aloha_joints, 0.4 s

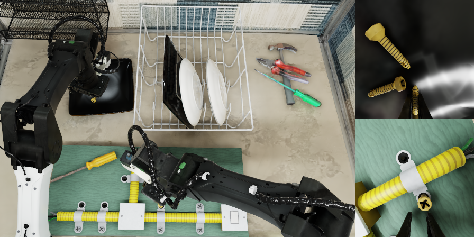R joints 59 100 66 -35 -2 0, 196 34 68, 13 32 -94, 86 -50 -5, 21. L joints -10 143 126 -68 1 11, 497 221 23, 7 -3 -100, -35 -94 0, 7. Camera 14 -6 881, 42 -3 -91, -3 -100 2
[-0.166, 2.489, 2.197, -1.187, 0.019, 0.197, 0.07, 1.038, 1.753, 1.161, -0.613, -0.037, -0.003, 0.23]

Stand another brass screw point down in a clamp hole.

[-0.166, 2.489, 2.197, -1.187, 0.019, 0.197, 0.00, 1.036, 1.748, 1.160, -0.526, -0.023, -0.001, 0.22]
